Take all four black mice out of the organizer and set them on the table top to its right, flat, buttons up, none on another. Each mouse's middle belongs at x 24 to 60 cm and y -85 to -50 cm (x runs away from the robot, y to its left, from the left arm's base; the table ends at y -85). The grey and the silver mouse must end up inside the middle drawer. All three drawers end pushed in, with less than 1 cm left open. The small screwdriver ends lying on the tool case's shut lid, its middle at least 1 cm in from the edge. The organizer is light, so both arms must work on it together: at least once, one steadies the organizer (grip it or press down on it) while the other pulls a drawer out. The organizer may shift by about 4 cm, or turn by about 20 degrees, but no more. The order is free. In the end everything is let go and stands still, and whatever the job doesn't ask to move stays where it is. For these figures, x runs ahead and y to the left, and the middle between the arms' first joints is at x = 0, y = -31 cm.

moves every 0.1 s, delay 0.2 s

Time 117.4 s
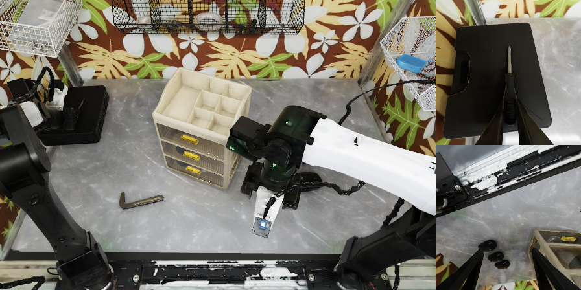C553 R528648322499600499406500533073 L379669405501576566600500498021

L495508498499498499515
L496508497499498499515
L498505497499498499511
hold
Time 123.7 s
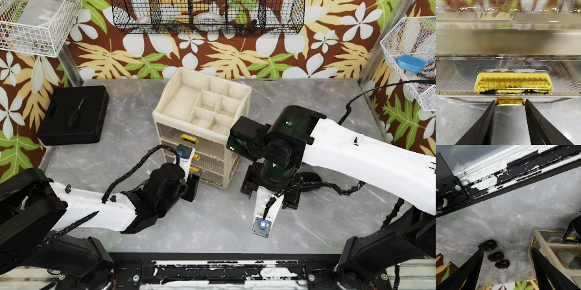C553 R528648322499600499406500533073 L480671358534549581592501461048

L480504460495499503490
L479505457494499503490
L479506457493499504490
L479507456493499504490
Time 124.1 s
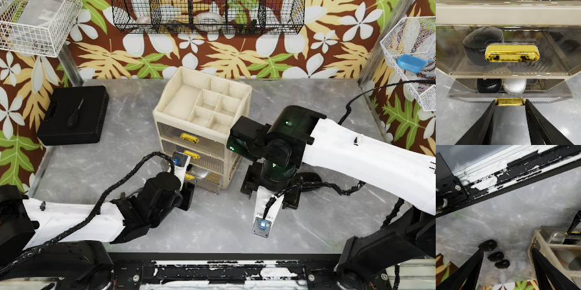C553 R528648322499600499406500533073 L477670350533550580592501461048

L477509455492499505490
L477511458492499505490
L478513462492499505490
L483513474493499505490
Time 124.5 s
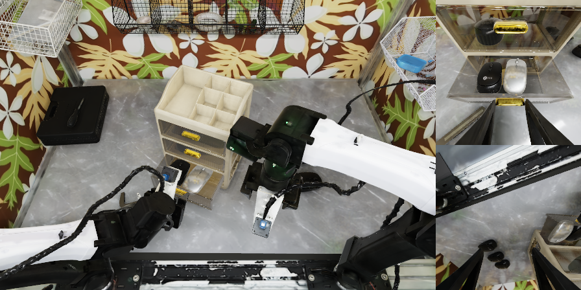C553 R528648322499600499406500533073 L472669338532553579592501462048

L488511485494499503490
L492509492495499503490
L494506495497500502490
L495504496497500502490
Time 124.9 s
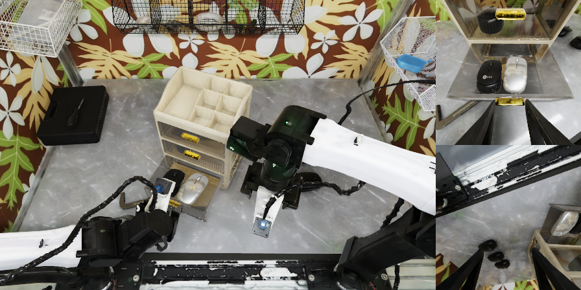C553 R528648322499600499406500533073 L469670331531556577592501461048

L495503497
L496502498
L497501499
L498501499
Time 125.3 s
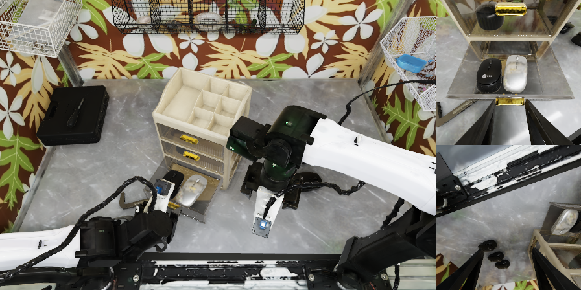C553 R528648322499600499406500533073 L469671330531558575592501461048

hold
hold
hold
hold
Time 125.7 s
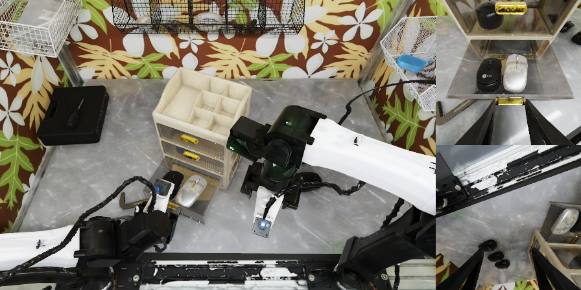C553 R528648322499600499406500533073 L468671330531559575592501461048

L499501501501499500521
L499501501501499500521
R492500500 L496496494501499500519
R483501501500499501500 L494491487
